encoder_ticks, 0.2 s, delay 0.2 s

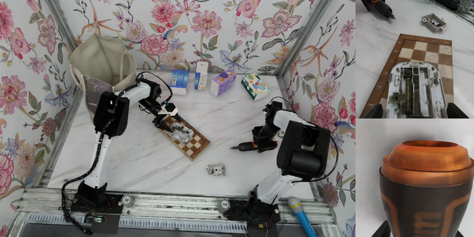R joints -14 99 58 -48 0 67, 280 -371 17, 1 0 -100, -99 -16 -1, 57. L joints -21 139 110 -77 62 110, 338 19 71, -44 -77 -47, -87 50 0, 68. Camera -150 -14 859, 55 2 -83, 4 -100 0
1890,3175,2704,1506,2048,2811,57,1814,3634,3298,1167,2748,3294,68

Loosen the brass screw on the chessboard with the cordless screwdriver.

1888,3175,2703,1502,2049,2809,0,1817,3631,3289,1160,2775,3304,69
